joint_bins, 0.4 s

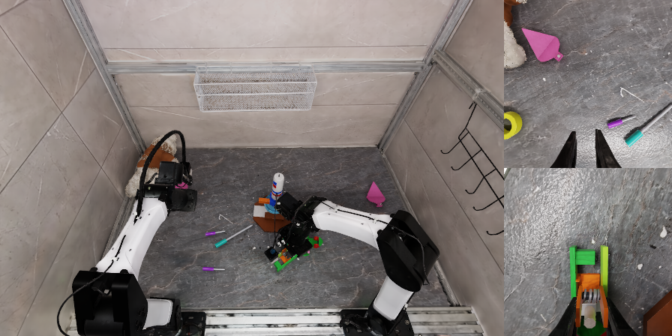R joints 44 102 66 -51 -15 -81, 205 -55 58, -14 22 -97, 82 57 1, 26. L joints -4 78 64 -47 0 2, 338 281 176, 49 -4 -87, -11 -99 -2, 18. Camera -122 67 897, 64 -1 -77, -1 -100 0

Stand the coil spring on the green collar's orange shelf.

128 128 128 128 128 128 55 128 128 128 128 128 128 50
